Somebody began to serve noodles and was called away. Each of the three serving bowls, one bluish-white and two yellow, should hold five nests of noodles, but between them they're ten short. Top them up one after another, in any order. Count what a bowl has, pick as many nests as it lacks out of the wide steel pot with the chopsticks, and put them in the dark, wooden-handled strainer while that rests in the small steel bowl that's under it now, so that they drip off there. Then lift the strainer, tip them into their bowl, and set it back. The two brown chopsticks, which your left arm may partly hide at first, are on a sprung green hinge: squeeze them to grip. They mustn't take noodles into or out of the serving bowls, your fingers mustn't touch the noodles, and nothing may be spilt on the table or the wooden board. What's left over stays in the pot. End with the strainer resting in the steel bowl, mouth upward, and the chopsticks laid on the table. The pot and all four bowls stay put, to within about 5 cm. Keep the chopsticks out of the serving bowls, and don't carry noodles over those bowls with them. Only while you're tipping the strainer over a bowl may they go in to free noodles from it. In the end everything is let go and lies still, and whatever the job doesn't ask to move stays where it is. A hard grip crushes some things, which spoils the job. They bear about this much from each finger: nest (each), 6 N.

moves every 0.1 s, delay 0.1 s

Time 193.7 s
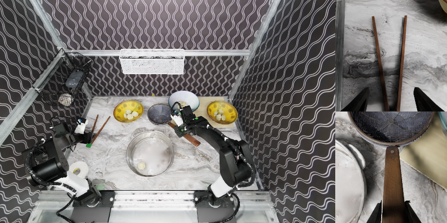C551 R515694369471587540581501558046 L374708371512573568599500483068

R502513494496500498500
R504513492495500497500
R505510493496501497500
R504505494497500498500
R504498495498501498500
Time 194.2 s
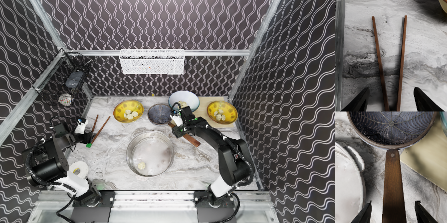C551 R514696369470587539581501558061 L374708371512573568599500483068

R503491497
R502475498
R501459501
R500446503
R501441501
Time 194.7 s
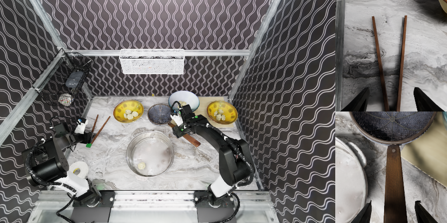C551 R515692368472589536581502558061 L374708371512573568599500483068

R502452497
R503462495
R503476494
R503483494
R502485497
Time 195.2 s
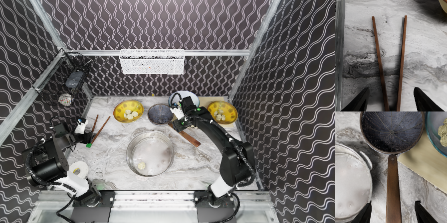C551 R515681369472589536581502558061 L374708371512573568599500483068

R501484499
R500483501504500501500
R500482502504500501500
R500483502504500501500
R500488502503500501500
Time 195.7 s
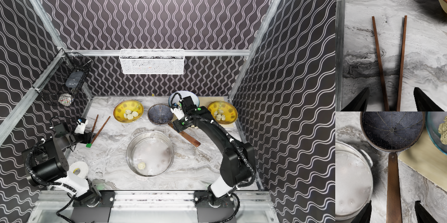C551 R515679368472589536581502558061 L374708371512573568599500483068

R500495500
hold
hold
hold
hold
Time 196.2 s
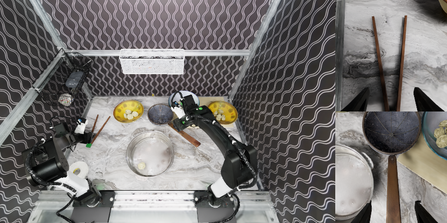C551 R515677368472588538581501558061 L374708371512573568599500483068

hold
hold
hold
hold
hold
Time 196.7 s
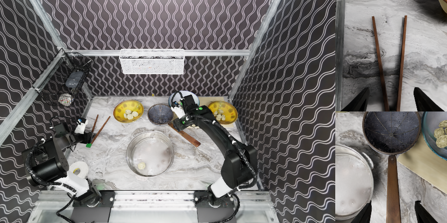C551 R515677368472588538581501558061 L374708371512573568599500483068

hold
hold
hold
hold
hold
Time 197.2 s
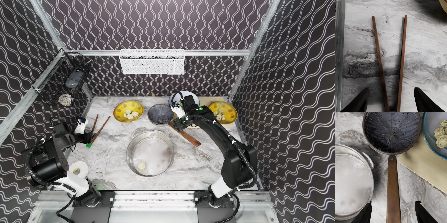C551 R515677368472588538581501558061 L374708371512573568599500483068

done
